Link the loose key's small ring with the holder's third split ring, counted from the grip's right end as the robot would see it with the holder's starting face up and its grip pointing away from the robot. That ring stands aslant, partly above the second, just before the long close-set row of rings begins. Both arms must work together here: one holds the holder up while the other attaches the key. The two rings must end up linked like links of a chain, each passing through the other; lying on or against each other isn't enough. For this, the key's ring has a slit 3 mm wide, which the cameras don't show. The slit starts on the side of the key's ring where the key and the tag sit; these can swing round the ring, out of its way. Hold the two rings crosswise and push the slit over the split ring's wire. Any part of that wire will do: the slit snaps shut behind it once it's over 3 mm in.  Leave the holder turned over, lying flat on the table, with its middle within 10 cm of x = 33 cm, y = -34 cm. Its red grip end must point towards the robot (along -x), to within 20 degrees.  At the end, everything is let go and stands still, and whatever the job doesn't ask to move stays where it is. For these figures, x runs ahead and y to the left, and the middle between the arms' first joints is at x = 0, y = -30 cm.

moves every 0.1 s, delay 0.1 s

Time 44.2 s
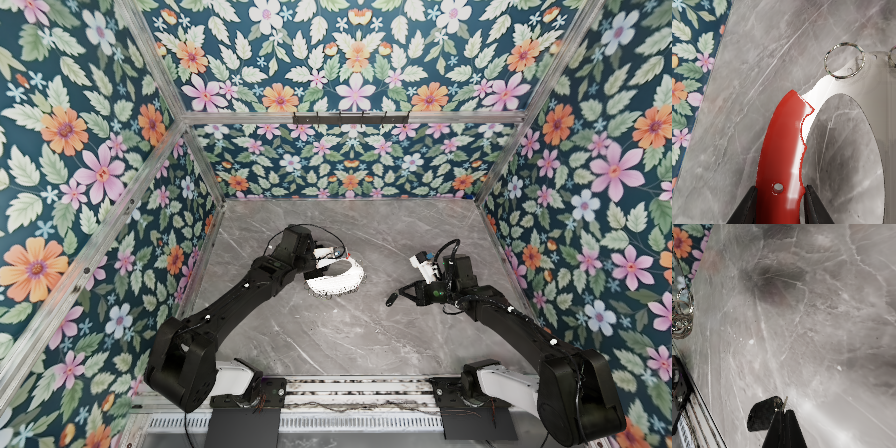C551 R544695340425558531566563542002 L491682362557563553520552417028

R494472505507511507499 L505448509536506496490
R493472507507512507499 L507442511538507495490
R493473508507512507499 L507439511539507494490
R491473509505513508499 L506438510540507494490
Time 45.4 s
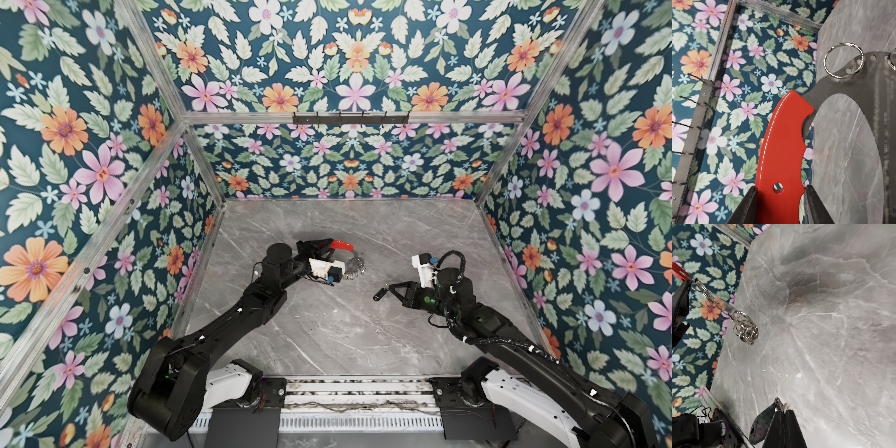C551 R533680336428546552564574523001 L494664364573515567509595470028

R488459515505519514499 L502437497541508493490
R488456517505519515499 L500442495538507494490
R487454519506519515499 L499444493536506494490
R486454522506517514499 L498449493531505494490
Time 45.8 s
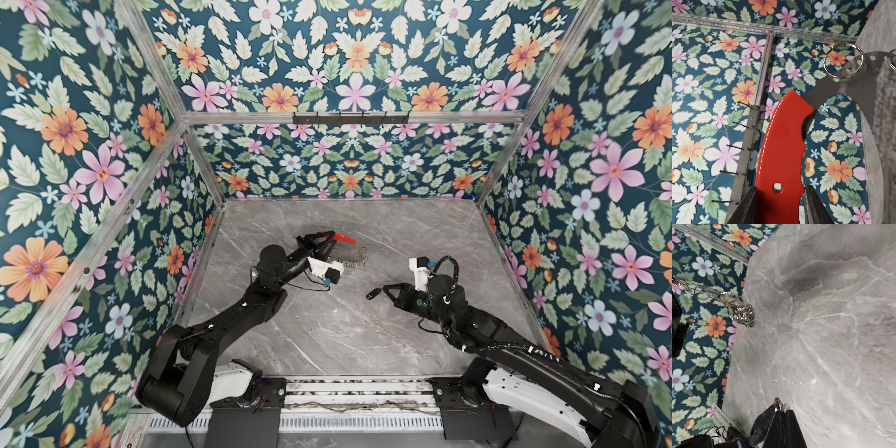C551 R528677336433544560561578511001 L495654364579493561510599498028

R486455523507515513499 L497455493526503495490
R487458525507512512499 L496463494519501495490
R487460524508509510499 L496467495515500495490
R488463523508506509499 L495471497512499495490
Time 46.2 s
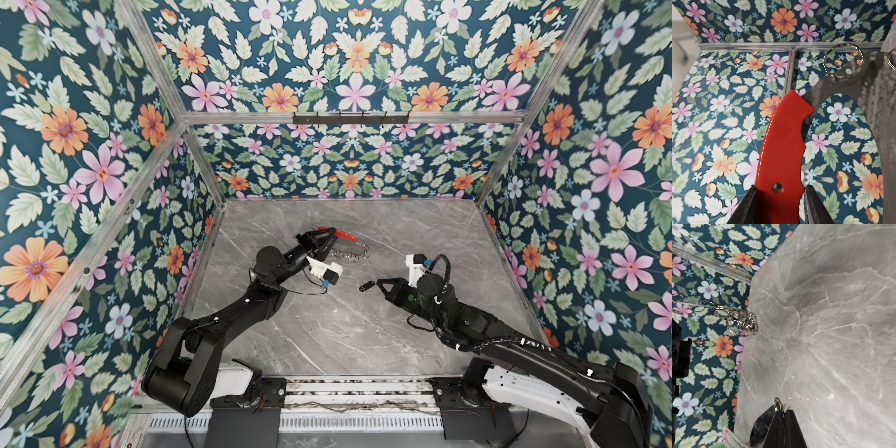C551 R524674340437542565559581505001 L496650363581484556512599511028

R490464518508504509499 L495474499511499496490
R491465516508503509499 L495476499510498496490
R491466516508503508499 L494477500509498496490
R490466517508503508499 L495478500508498496490
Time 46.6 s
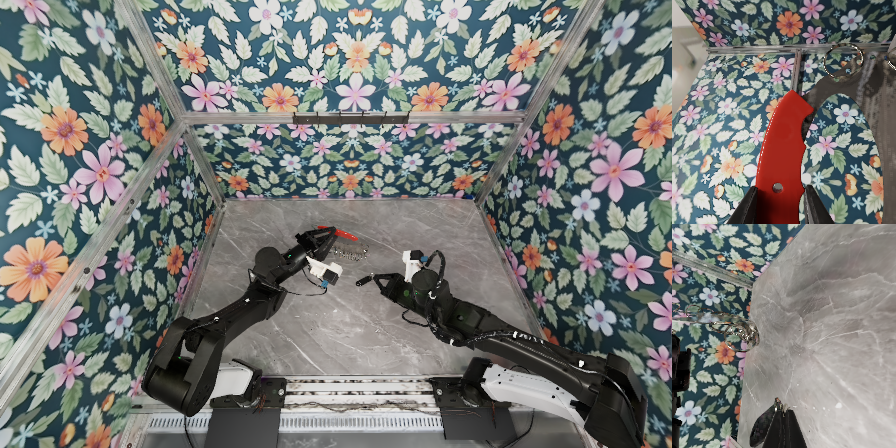C551 R522673342437542566559581505001 L496648363582482555513598514028

R490467517508503508499 L496481500506498497490
R491467516508503508499 L498485500505499498490
R492467516508503508499 L498488501503499498490
R493467514508503508499 L498491501
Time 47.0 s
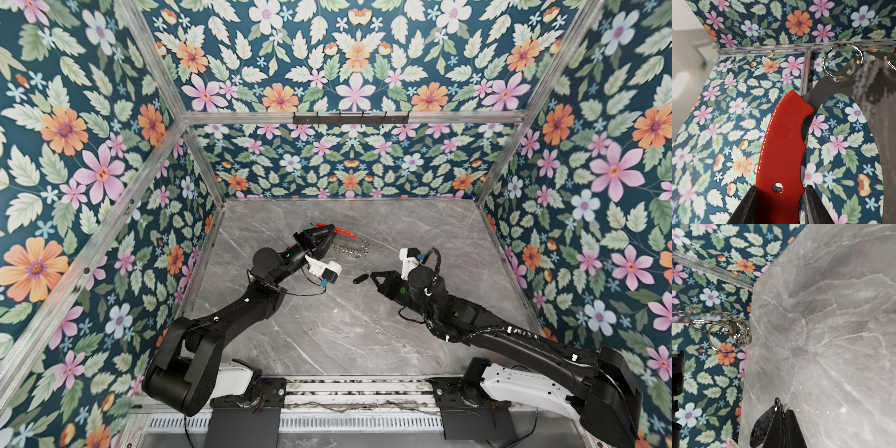C551 R520673343437542566558581505001 L495644363581477554515597519028

R495467513508503508499 L499495501
R495468511508503507499
R496469512508503507499
R496469512508503507499
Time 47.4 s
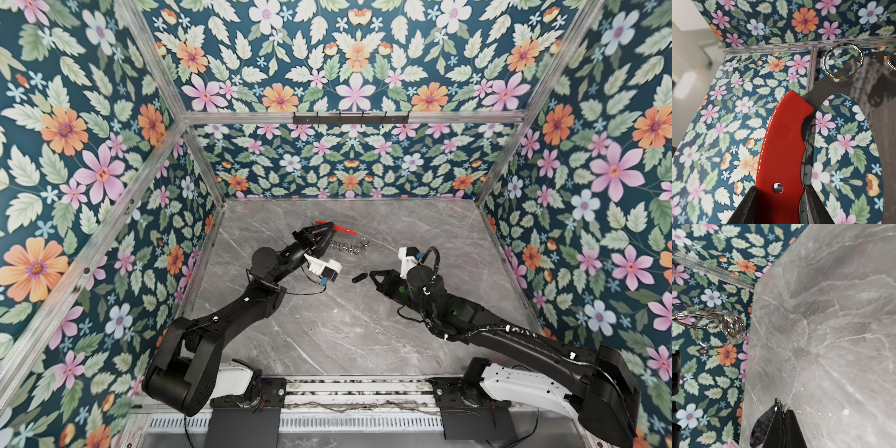C551 R520672344437541566558581505001 L495643363580476555515597521028

R497470512508503507499
R496473510507502506499
R498481507505502505499
R499491504503501502499
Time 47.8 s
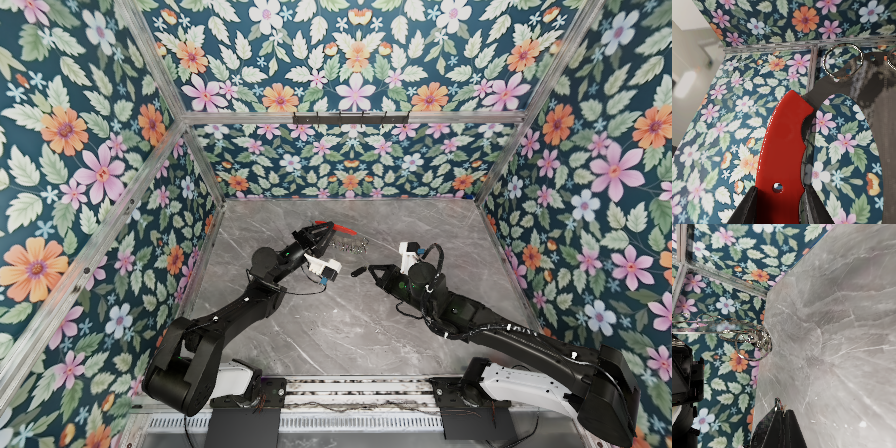C551 R519665346436533569553584509001 L495643363580476555515597521028

R501499502
hold
R501502500
R500503499
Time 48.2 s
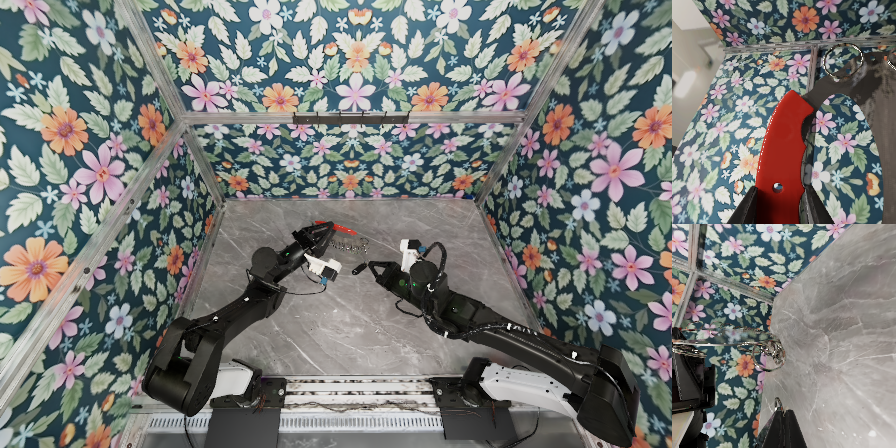C551 R519664347436532570552585509001 L495643363580476555516597520028

R500503499
R500503499
R500503499
R500503499
R500503499
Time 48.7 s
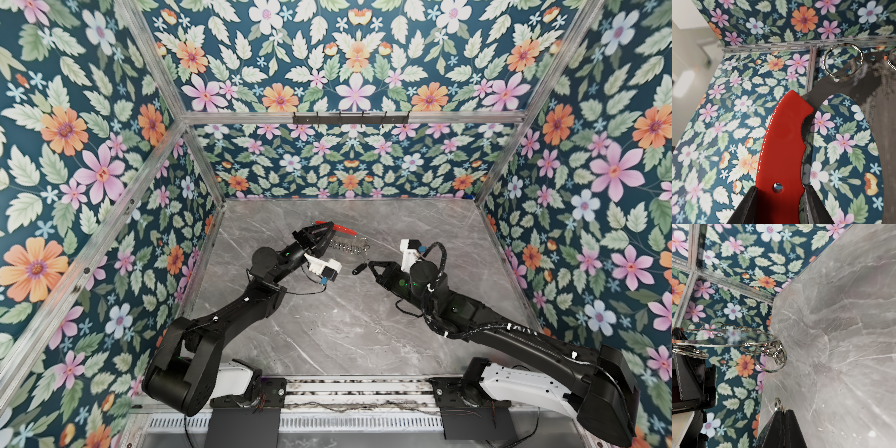C551 R519664347437532570553584510001 L495643363580476555515597520028

R500503499
R500503502
R500504504
R500504505
R499500506
R498496506
R497494505
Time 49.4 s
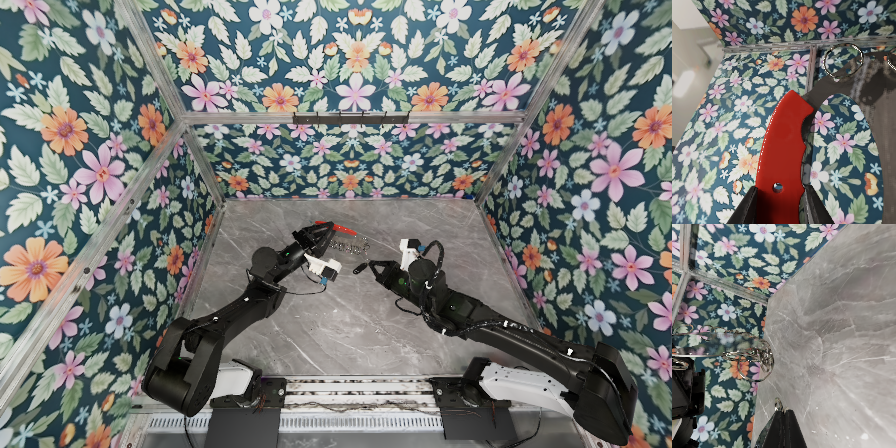C551 R520667349438534571555583508001 L495643363580476555515597520028

R496492502501498502499
R496489501502498503499
R496489501502499503499
R497489501502499503499
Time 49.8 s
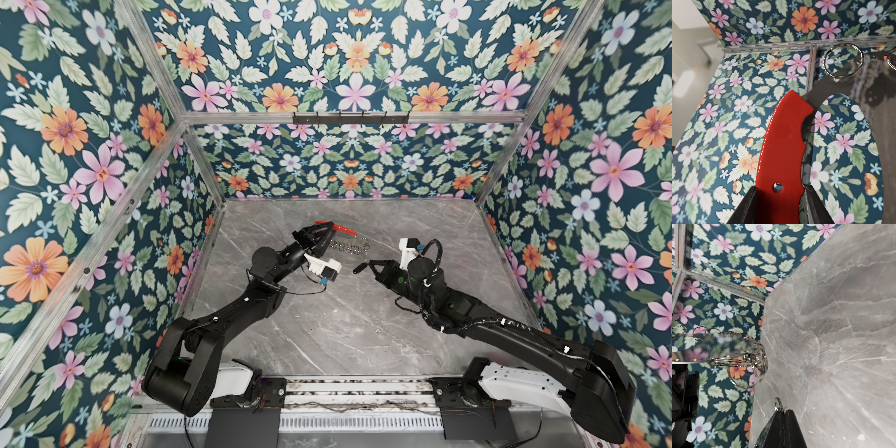C551 R519667350438535570555583508001 L495643363580476555515597520028

R497490500502499503499
R497491500
R498494500
R499496500
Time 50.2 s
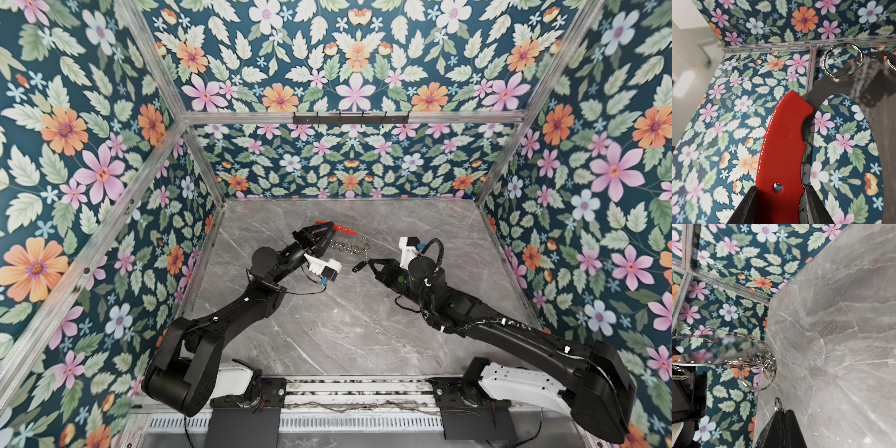C551 R519666350437533570554584509001 L495643363580476555515597520028

R500498500
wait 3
R501499501
R502498502
R502498503
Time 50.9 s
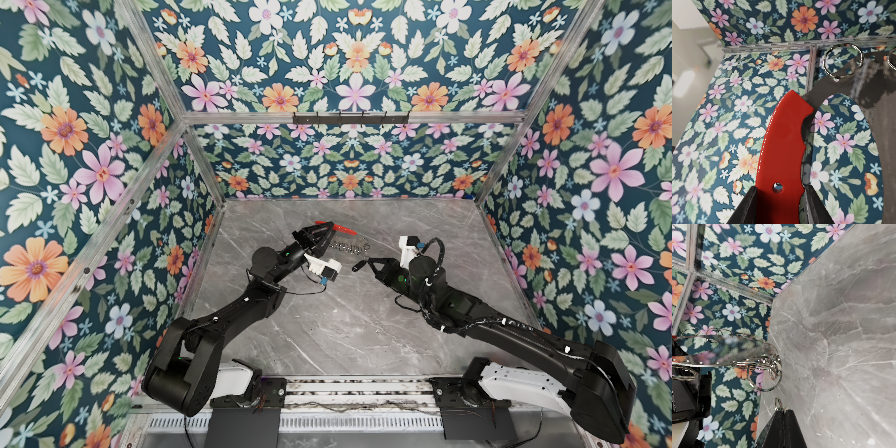C551 R519665350436532570553584510001 L495643363580476555515597520028

R501498503
R499499503
R499500503
R499501504
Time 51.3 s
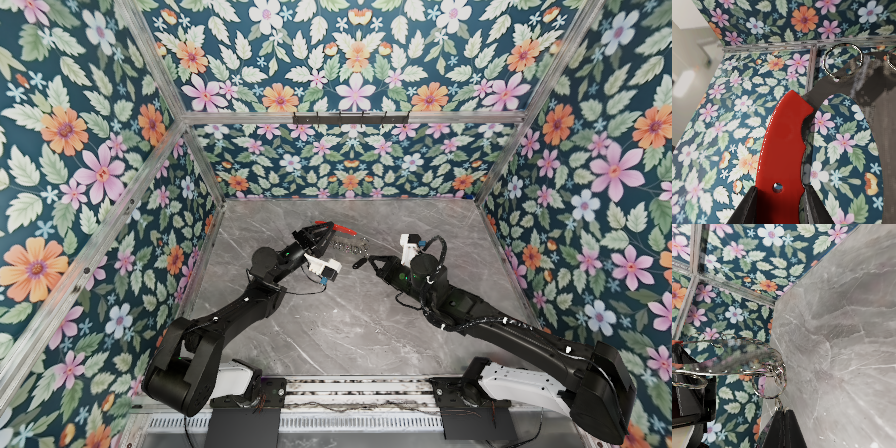C551 R519663351436531571552585510001 L495643363580476555515597520028

R499503504
R498504504
R498504504
R499503503
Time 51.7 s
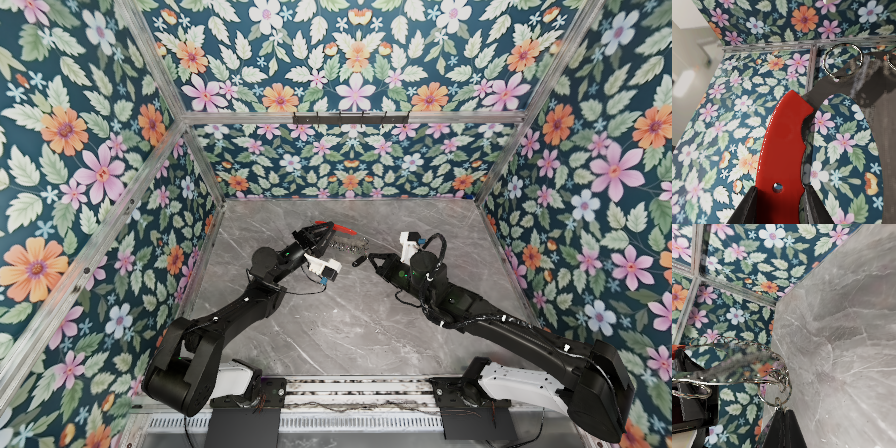C551 R519663352436531571552585510001 L495643363580476555515597520028

R499503501
R499503500
R499504500
R499504500
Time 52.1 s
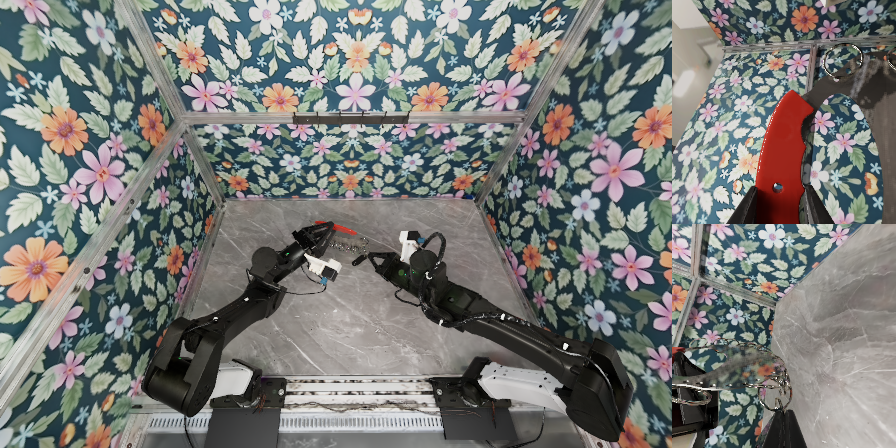C551 R519662353436531571552585510001 L495643363580476555515597520028

R499504500
R500503500
R500502499
hold
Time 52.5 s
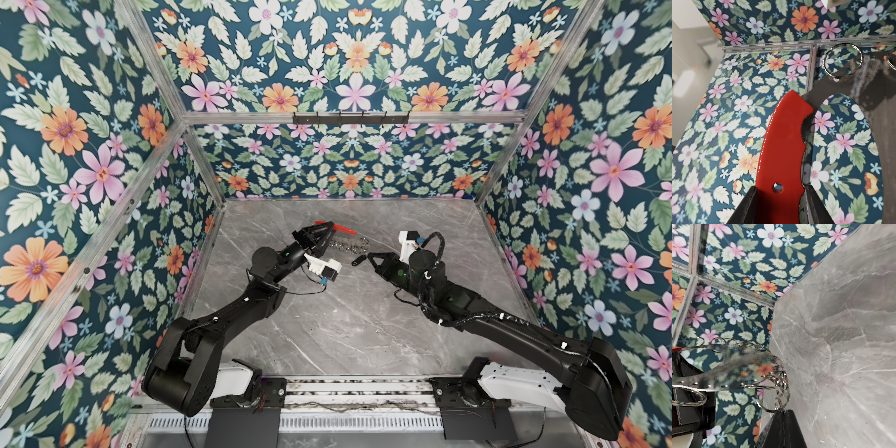C551 R519663353436531570552585510001 L495643363580476555515597520028

hold
R501501500499500499515
R501501500499500499515
R500502499499500499512
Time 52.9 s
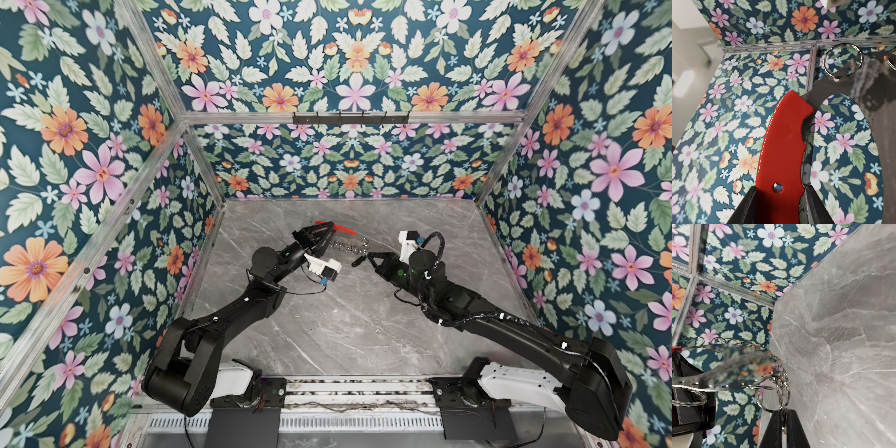C551 R518663353436531570552585510009 L495643363580476555515597520028

R501503499
R501504499
R501503500
R511499493
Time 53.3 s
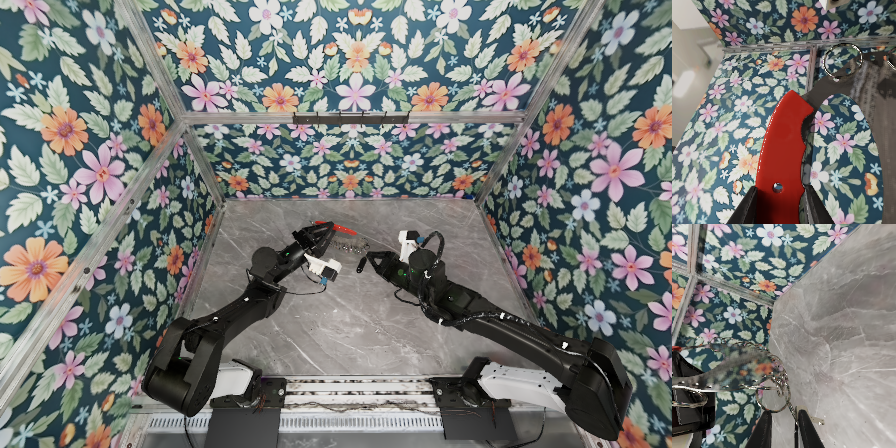C551 R519663353436532570553584510016 L495643363580476555515597520028

R522496486
R528492484500499501500
R528495484499498501500
R517506490497491503506 L500501500500502501490
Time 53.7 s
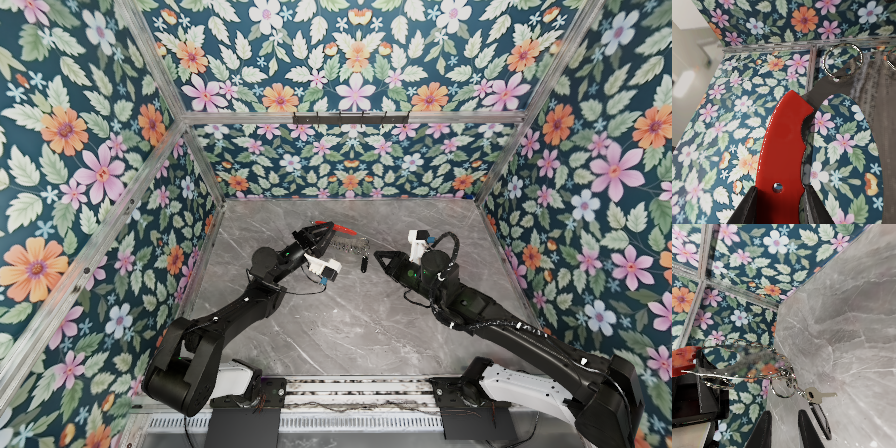C551 R525657350436528571551586511016 L495643363580476555515597520028

R506516493495484505506 L501503499499504502490
R498518495494478508509 L503507498498510503490
R491510493496474511506 L503512499496515505490
R487500493498472514509 L505518499494519506490
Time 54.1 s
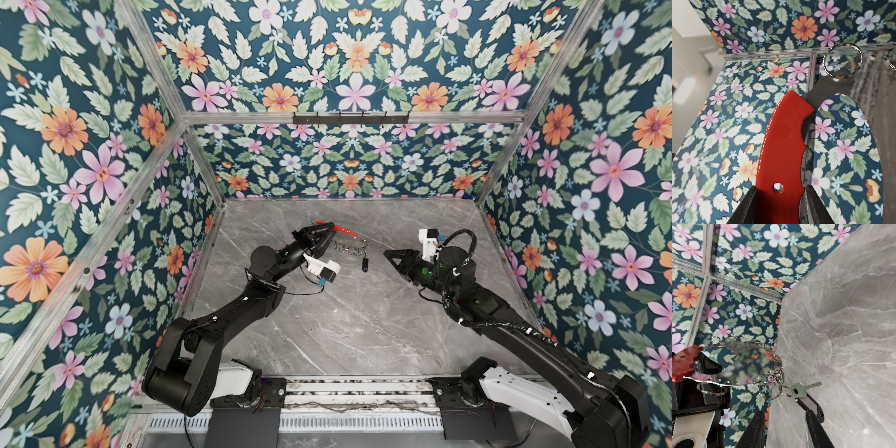C551 R530659351429528564545588511025 L495643362583477551515597520028

R486495492500471516506 L507523498492522508490
R486493492500471517509 L509524494492525508490
R487493491499472517506 L509523492492526508490
R488492490499472517509 L508523492492524507490
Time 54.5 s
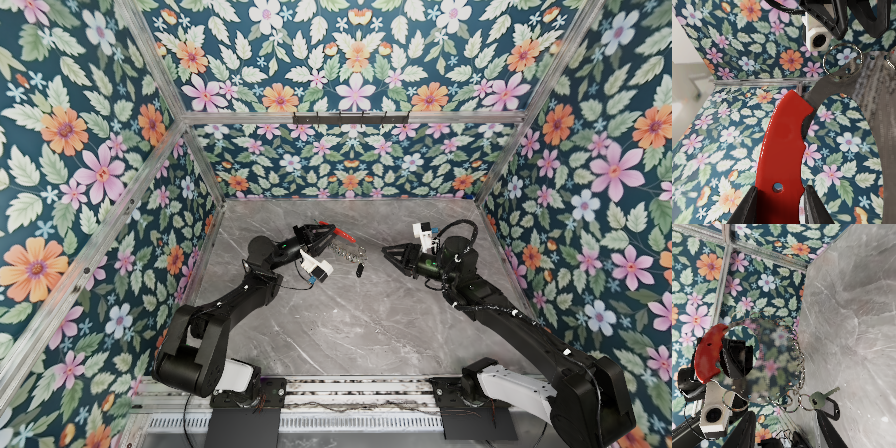C551 R528659353413519545530594517036 L496647362593485534512599512028

R489491490500472518506 L507523492492522507490
R490490490500473518509 L505520494493516506490
R490489489500473517506 L503517496494512505490
R487486489501477514506 L501514499495507503490
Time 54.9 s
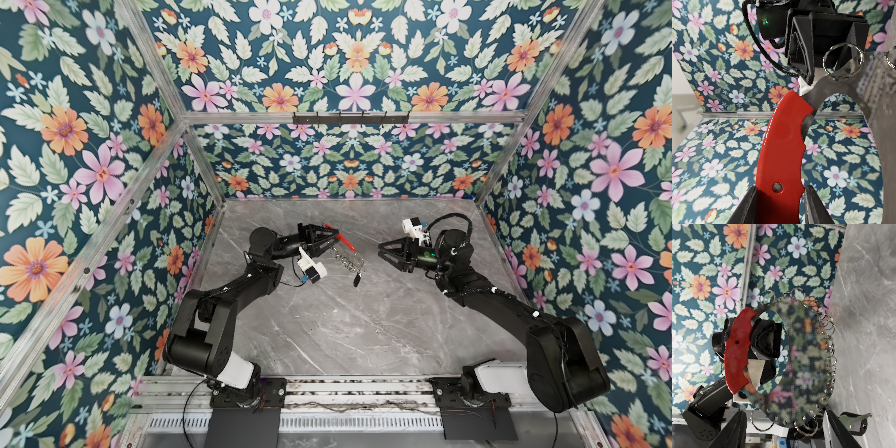C551 R525659354403505523510598518047 L498650360598491515508599508028

R483483490502480512500 L500514502494504502490
R480479492504487509500 L499514504494501502490
R479478493504492506500 L499513505494500501490
R481483493503496503500 L499513506494499501490
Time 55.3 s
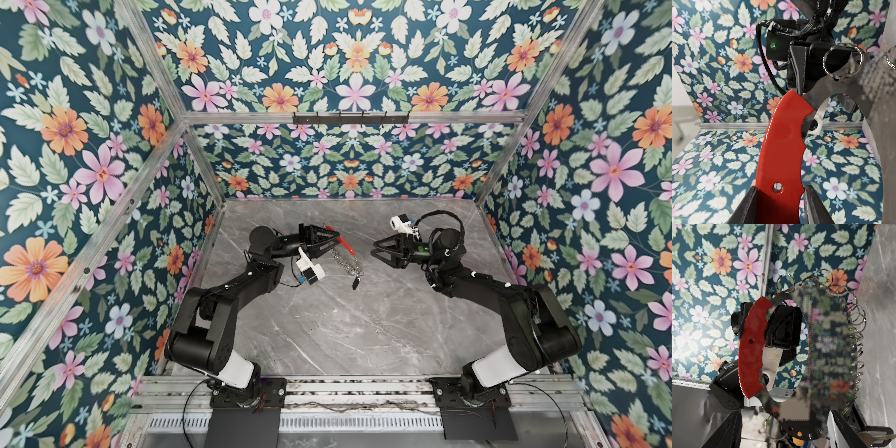C551 R520656354400494505495598520052 L499650358599492510507599507028

R484490497 L499512506494499501490
R487495501 L499509504496499501490
R489499503497502500500 L500506502497499501490
R490501504497502500500 L500505501
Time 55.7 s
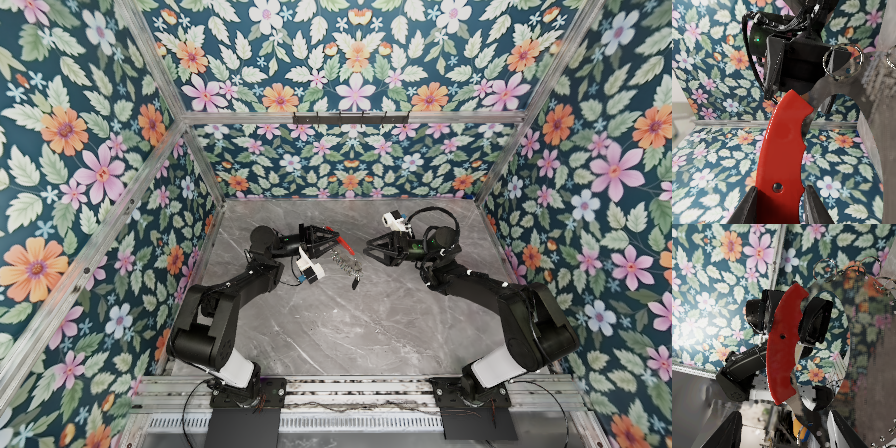C551 R515652352400492501493597522052 L498652360599493511506600504028

R490502504497502500500 L500504501
R489503505497502500500 L500502500
R490504505497502500500
R493505505497502499500
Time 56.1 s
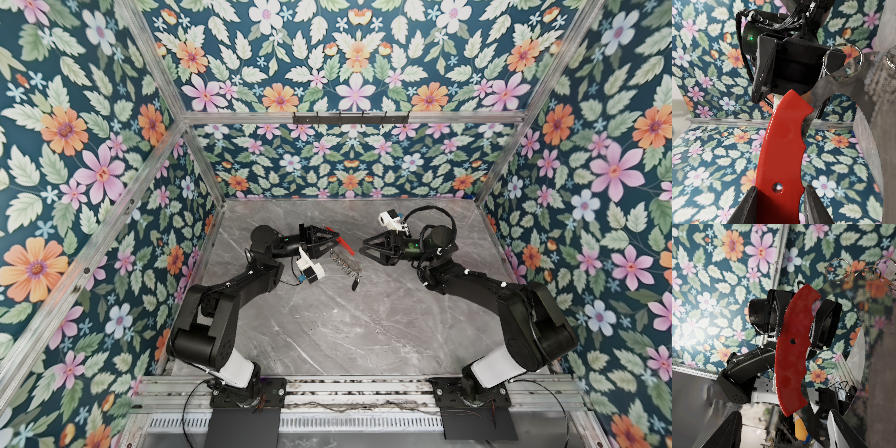C551 R513651352400492501492597522052 L498653360599494511506600502028

R496505505497503499500
R498504505497503499500
R498504504498502499500
R498503503
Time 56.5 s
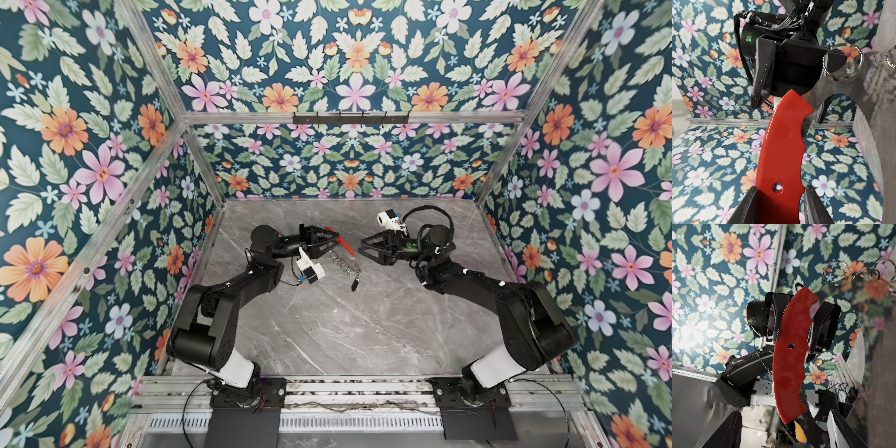C551 R512651352400492502493598521052 L498653360599494511506600503028

R498502502
R498502501
hold
hold
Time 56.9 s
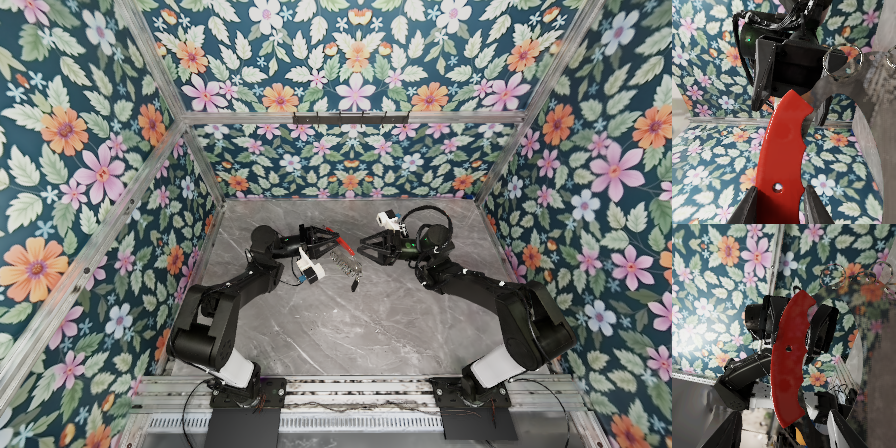C551 R512652353400493503494598520052 L498654360599494512506600502028

hold
hold
hold
hold
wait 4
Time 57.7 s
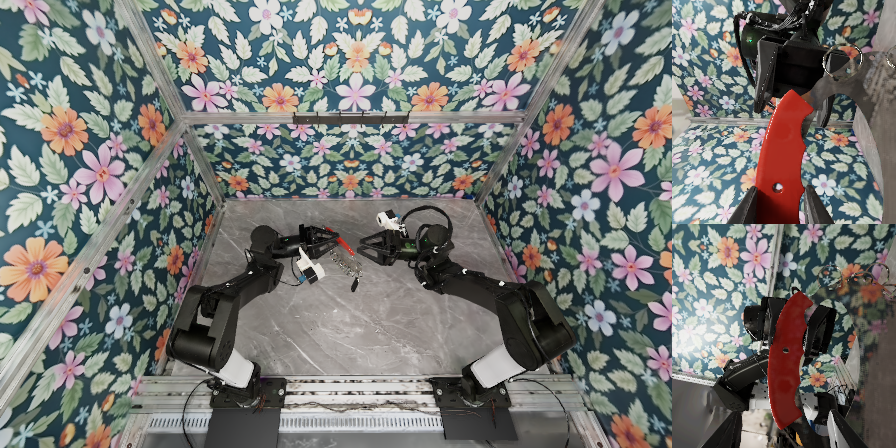C551 R512652353400493504494598520052 L498653360599494512506600503028

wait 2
R492500500500501501500
R485500500501502502500
R483499500501502502500
R485497502502503502500
R489494504503503503500
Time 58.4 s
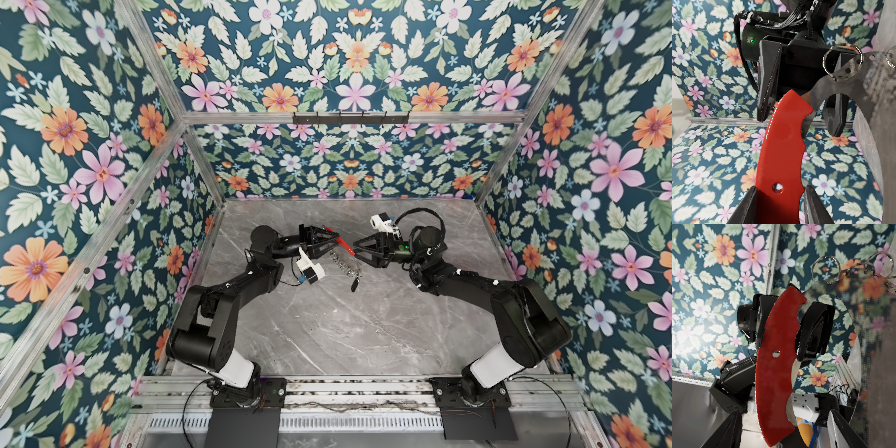C551 R507654352400493503494598518052 L498653360599494512506600503028

R490493504503503503500
R492495504502503502500
R493494503503502502500
R493493502503502502500
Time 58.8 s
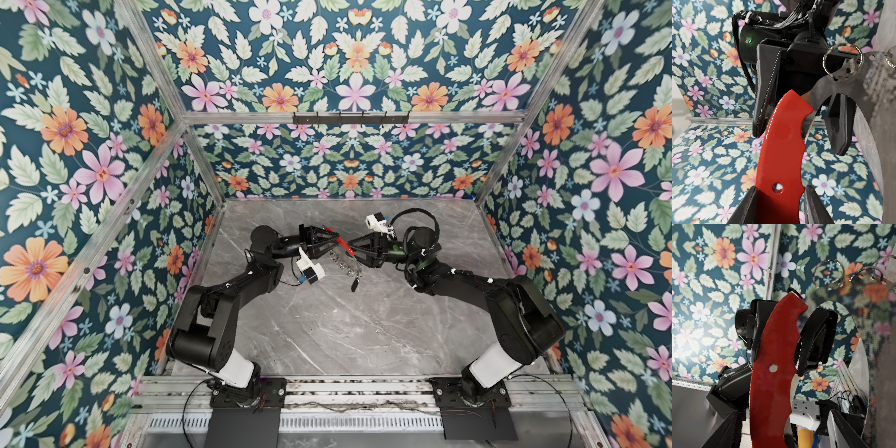C551 R504653353400492504493598519052 L498653360599494512506600503028

R492494502502502501500
R494496502
R496497502501501501460
R499499503501501501460
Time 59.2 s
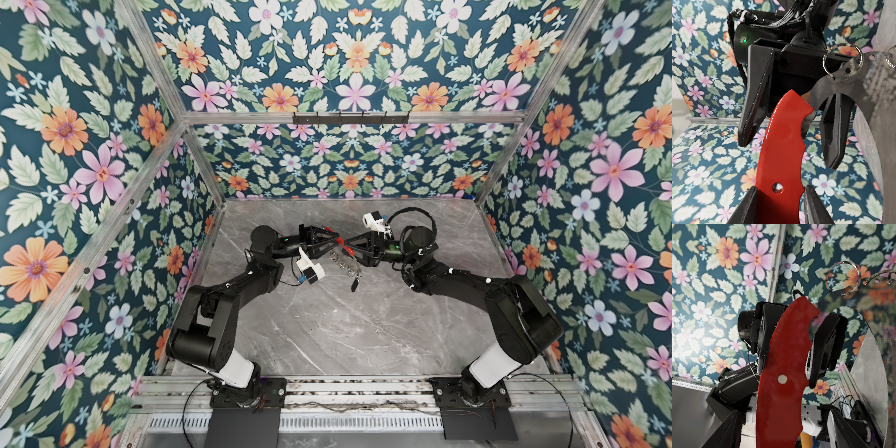C551 R501652353401491505492598521034 L498653360599494512506600503028

R500500502500501500467
R500500502499501500473
R500500502499501500473
R500500502499501500473
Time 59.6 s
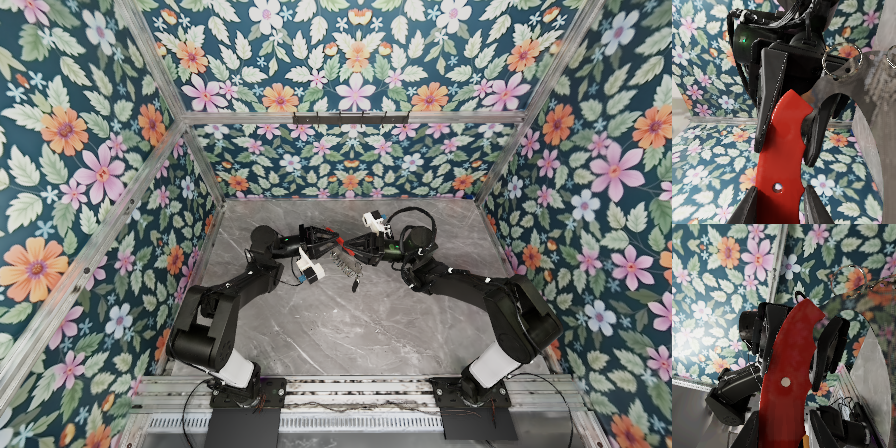C551 R501652353401491505492597522028 L498653360599494512506600502028

R500500502
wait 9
L500500500500501500524
L500500500500501500524
L500500500500501500521
R500496496502498501490 L501503501
R501494495503498501490 L501503501
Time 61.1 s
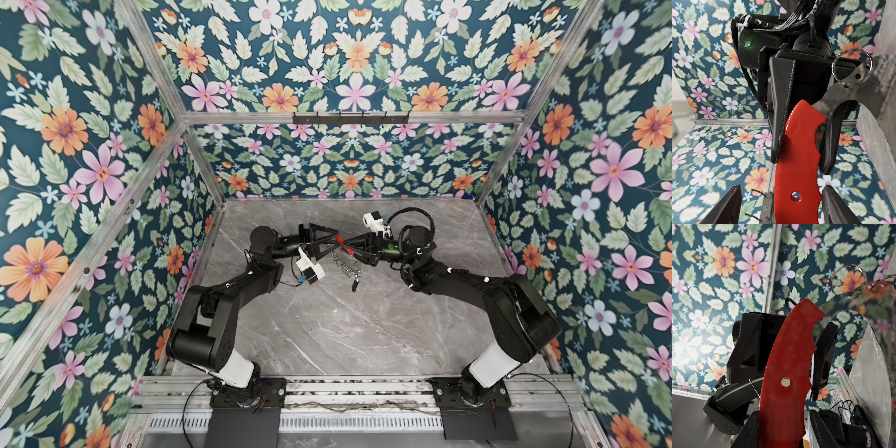C551 R501653354401492508494598518028 L498653360599493512506600505051

R501494495503498501490 L501503501
R501495495503498501490 L486504499497498500500
R501495495503498501490 L472505497497496500500
R501495495503498501490 L461504496495492501500
R501495496503498501490 L460502494493489503500
